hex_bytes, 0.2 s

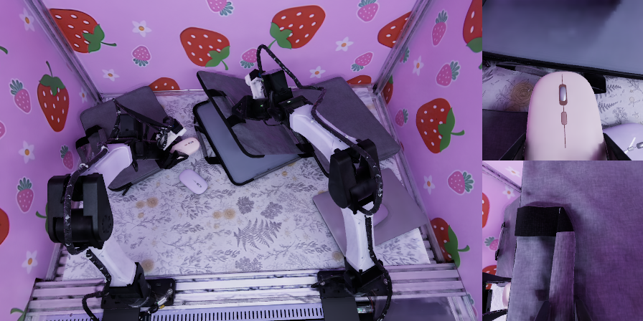R -23 730 600, -72 57 40, 69 63 35, 20. L -214 810 498, 60 69 41, 57 -2 -82, 59. Camera 910, -1 87 49, 100 2 0

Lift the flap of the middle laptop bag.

7F68018087E97FE811FFF8008008008008008006DF
